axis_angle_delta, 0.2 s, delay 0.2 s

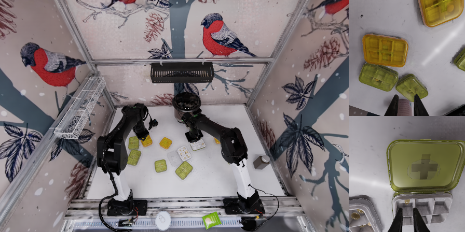R 373 -75 40, 4 -6 -100, 32 -94 7, 12. L 354 251 123, -2 0 -100, -81 -59 1, 18. Camera -118 50 887, 65 0 -76, -1 -100 -1

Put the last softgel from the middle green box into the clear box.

right position: 0.0 0.1 -0.9; rotation: -0.52 0.83 -0.21 1.5; gripper: 1.2
left rotation: -0.35 -0.91 0.23 0.1; gripper: 1.9
